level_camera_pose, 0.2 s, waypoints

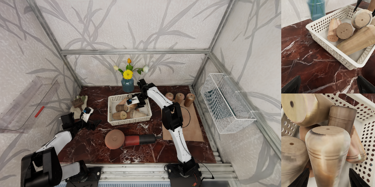R -59 764 530, -56 83 0, -43 -29 85, 68. L -333 751 409, 53 48 70, 80 -1 -60, 95. Camera 878, -1 76 65, 100 1 0
R485691383444583500457471585068 L417688352553548570580499440095

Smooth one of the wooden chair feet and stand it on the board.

R485697383445583499457472586068
